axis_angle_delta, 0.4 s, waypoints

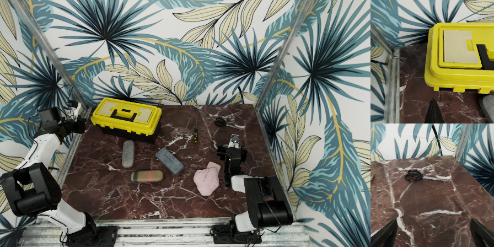R 381 -330 105, 90 -25 -37, -25 -97 6, 95. L 474 409 205, 79 -13 -60, -19 -98 -3, 0. Camera -86 -82 925, 60 -1 -80, -1 -100 0

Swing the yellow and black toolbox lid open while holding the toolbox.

left position: 7.7 2.6 -0.5; rotation: 0.02 0.71 -0.71 12.8
